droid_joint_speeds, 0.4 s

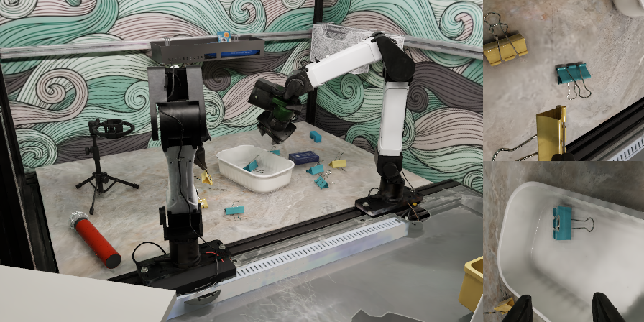R joints 52 92 66 -42 37 110, 296 -87 151, 66 -13 -74, -70 -46 -54, 35. L joints -17 66 54 -66 23 -3, 181 179 160, 6 -43 -90, -30 -87 40, 1. Camera -756 567 603, 81 -43 -39, -47 -88 0

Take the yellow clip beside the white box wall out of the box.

[-0.30, 0.54, 0.09, 0.47, -0.09, -0.22, 0.64, -0.07, -0.07, -0.73, 0.77, -0.02, -0.09, 1.00]
